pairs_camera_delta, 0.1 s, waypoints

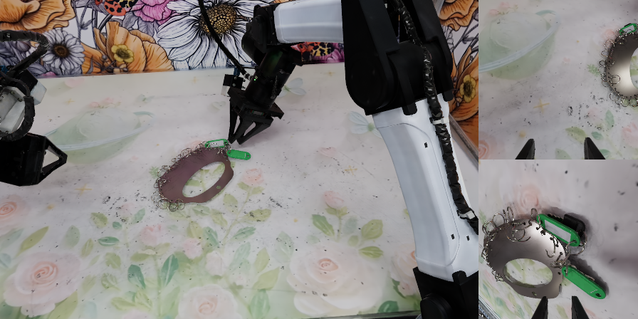R -4 -45 697, -44 77 46, 79 9 61, 19. L -291 -5 523, 22 3 98, 96 19 -22, 40. Camera 512, -2 -71 -71

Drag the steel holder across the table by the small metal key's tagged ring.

R: position x=+6 y=+3 z=-8 rotation rx=-0.5 ry=-0.4 rz=-0.2 grip=+11 | L: position x=+0 y=+0 z=+0 rotation rx=+0.3 ry=-0.4 rz=+0.0
